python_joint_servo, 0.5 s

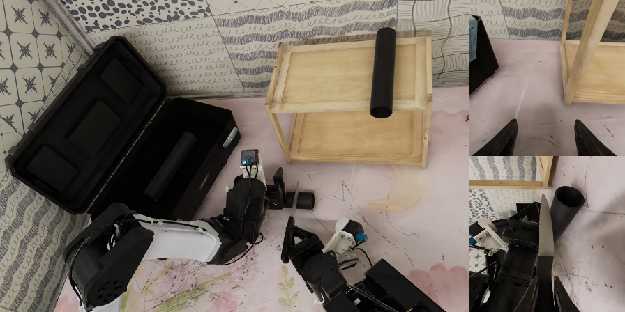R joints 46 109 27 69 7 90, 316 -12 66, 76 60 -25, -19 -16 -97, 18. L joints -37 121 58 36 -34 -16, 465 72 49, 92 0 -39, 1 -100 3, 61. Camera 0 -205 866, 50 36 -79, 19 -93 -30
right.servo_j([0.805, 1.909, 0.463, 1.210, 0.118, 1.577])
right.gripper.move(0.018)
left.servo_j([-0.643, 2.112, 1.016, 0.636, -0.600, -0.280])
left.gripper.move(0.061)

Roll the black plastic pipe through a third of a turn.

right.servo_j([0.743, 2.037, 0.604, 1.187, 0.119, 1.590])
right.gripper.move(0.000)
left.servo_j([-0.636, 2.137, 0.998, 0.593, -0.565, -0.304])
left.gripper.move(0.060)
